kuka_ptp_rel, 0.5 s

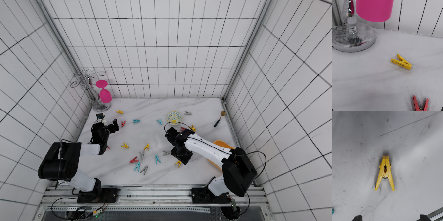R joints 43 84 57 -64 0 82, 172 -148 88, -1 -1 -100, -63 -78 1, 53. L joints -1 91 27 45 -10 -8, 412 321 118, 94 14 -31, 17 -98 8, 92. Camera -134 -63 887, 64 0 -77, 0 -100 0

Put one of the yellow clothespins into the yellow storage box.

R: PTP_REL {A1 -0.54, A2 1.29, A3 -2.38, A4 3.63, A5 -0.15, A6 -0.27}
R: GRIP(52.4)
